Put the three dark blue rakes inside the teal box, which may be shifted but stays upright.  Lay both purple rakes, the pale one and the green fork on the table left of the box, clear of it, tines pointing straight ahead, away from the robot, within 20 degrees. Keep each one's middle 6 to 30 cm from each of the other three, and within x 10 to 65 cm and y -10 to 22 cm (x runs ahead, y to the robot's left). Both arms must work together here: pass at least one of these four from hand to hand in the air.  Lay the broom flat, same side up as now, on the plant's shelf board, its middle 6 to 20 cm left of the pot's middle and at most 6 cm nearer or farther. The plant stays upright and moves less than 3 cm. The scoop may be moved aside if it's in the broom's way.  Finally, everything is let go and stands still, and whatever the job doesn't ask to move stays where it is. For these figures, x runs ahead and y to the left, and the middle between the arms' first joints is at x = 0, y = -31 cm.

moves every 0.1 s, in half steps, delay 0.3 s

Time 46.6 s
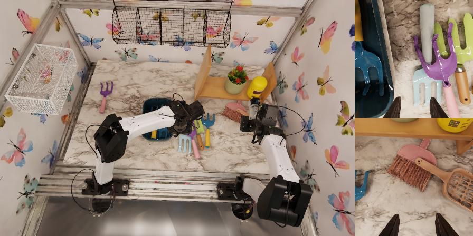C561 R585697357501578563600501498045 L507704347505597524599498489038

L596500504524496491500
L592504508526494493500
L585506510524494493500
L563500511520494493500
L550496510518494493500
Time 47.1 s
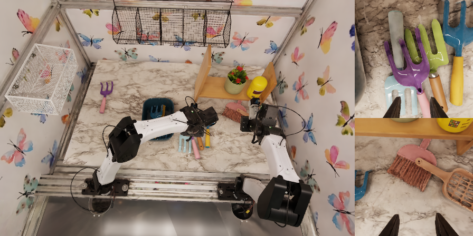C561 R585697357501578563600501498045 L520706347507595532599496489038

L544492510518494493500
L548492510518494491500
L544496504516496493500
L538496504514496495500
L534494504514496495500
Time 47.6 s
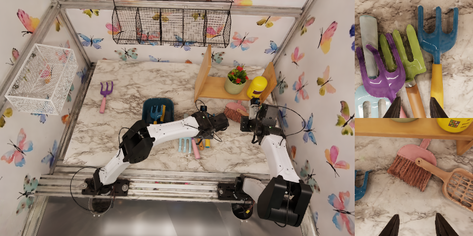C561 R585697357501578563600501498045 L533710348509591540599495489038

L530490507514496493500
L526492505512496495500
L528490505512496495500
L530492505512496495500
L520490501510498496500
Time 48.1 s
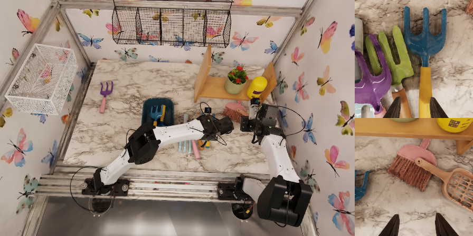C561 R585697357501578563600501498045 L538712348509590543599495489038

L512490499508498498500
L510488502508498498500
L508488502508498498500
L508486502508498498500
L508486502508498498500
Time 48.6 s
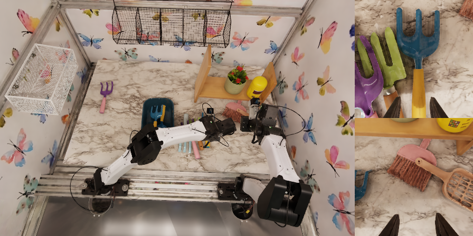C561 R585697357501578563600501498045 L541713348510589545599494490038

L510488500506498496500
L508490502506498496500
L506492502
L502494504
L502496502
hold
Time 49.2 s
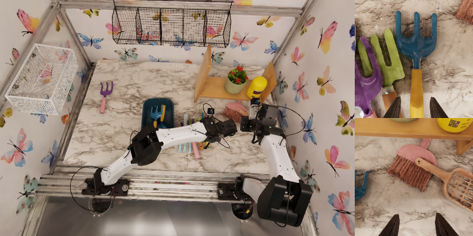C561 R585697357501578563600501498045 L541712348510587548599494490038

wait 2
L504524502
L506550504
L506570506
L500590508496500506500
L496584508496500506500
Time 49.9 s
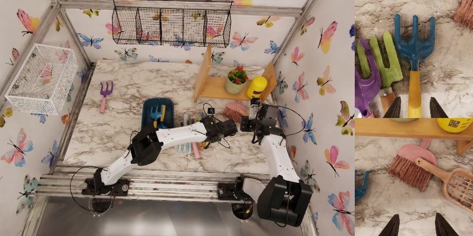C561 R585697357501578563600501498045 L543712348512586549599492490038

L494570510
L494548506
L494534508
L490530506
L486530505496500506500
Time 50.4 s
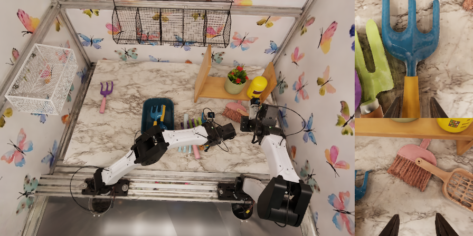C561 R585697357501578563600501498045 L544722349512586549599492490038

L484532503496500508494
L484532503496500508494
L484530503496500508488
L490518500498500504488
L494510498498502502488
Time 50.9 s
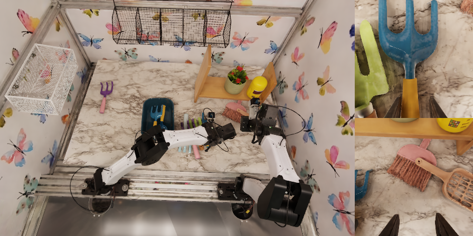C561 R585697357501578563600501498045 L545723350513586549599490491034

L496508496498502502488
L496508494496502502488
L494508494496500502494
L494508494496500502494
L494490494496500502494
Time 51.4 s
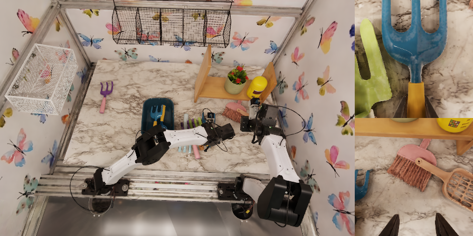C561 R585697357501578563600501498046 L544725351512586550599492491022

L494474494496500502504
L492434494
L490392496
L480356503
L470332511502500494500
L474354511504500492500
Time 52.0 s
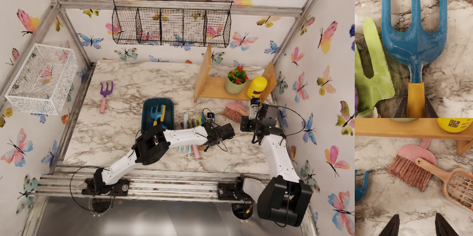C561 R585697357501578563600501498046 L543724350509587548599494491022

L486376509506500490500
L500408504507500488500
L506430500506502490500
L508434500505502488500
L510434500507502488500
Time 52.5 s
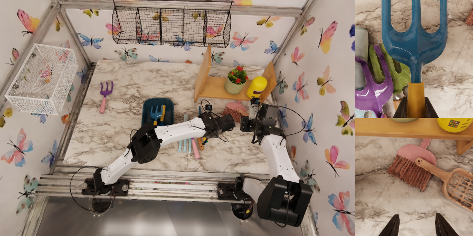C561 R585697357501578563600501498046 L538711351506589546600497491022

L512436501507500486500
L512444503507500488500
L508466504506500492500
L504492502
L500510500
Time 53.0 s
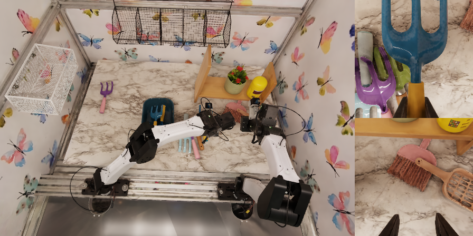C561 R585697357501578563600501498046 L538705351509588547599495491022

L500514500
L500514500
L500514500
L500514500
L500514500
L500514500
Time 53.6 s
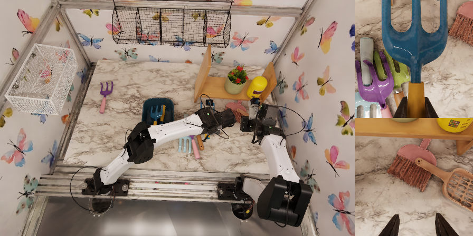C561 R585697357501578563600501498046 L539701352512587548599492491022

L500514500
L500514500
L470514503498496504500
L440512509498492504500
L422502511498490504500
L419464520504490496500
L423436531507488486500
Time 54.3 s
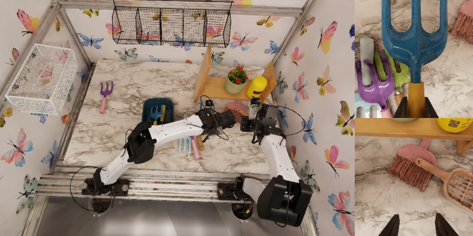C561 R585697357501578563600501498046 L537704351509587548599495491022

L427436529507488486500
L425448527508488490500
L421464524506490494500
L441472517504492496500
L465470516504494494500
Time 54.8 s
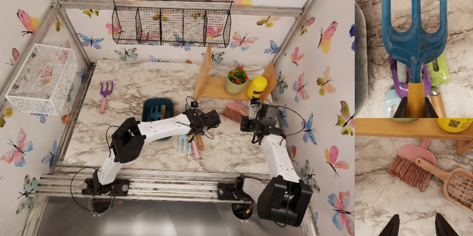C561 R585697357501578563600501498046 L520706353502588547600500497022

L485466513506496492500
L460470512504496494500
L431470515504492496500
L409466520504488496500
L405462524506488496500
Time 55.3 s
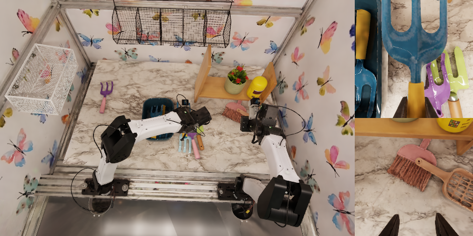C561 R585697357501578563600501498046 L511706355499588547600501501022

L417464520506490496500
L425474517506492496500
L429484515504492496500
L443498515504494496500
L458504512504496496500
